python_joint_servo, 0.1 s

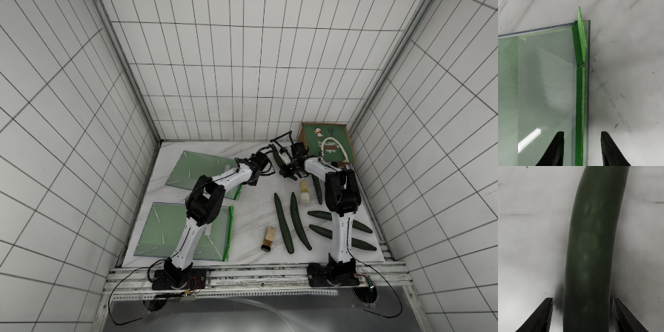R joints 11 127 93 -27 -8 -14, 514 -173 18, 43 23 -87, 47 -88 -1, 56. L joints -38 131 106 -47 -26 -18, 447 49 46, 48 17 -86, -20 -93 -30, 34. Camera -137 67 909, 61 -4 -79, -2 -100 3
right.servo_j([0.193, 2.222, 1.620, -0.469, -0.146, -0.241])
right.gripper.move(0.056)
left.servo_j([-0.666, 2.288, 1.853, -0.827, -0.447, -0.313])
left.gripper.move(0.034)

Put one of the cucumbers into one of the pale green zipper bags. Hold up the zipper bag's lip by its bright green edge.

right.servo_j([0.192, 2.225, 1.615, -0.445, -0.144, -0.229])
right.gripper.move(0.055)
left.servo_j([-0.658, 2.285, 1.825, -0.808, -0.431, -0.301])
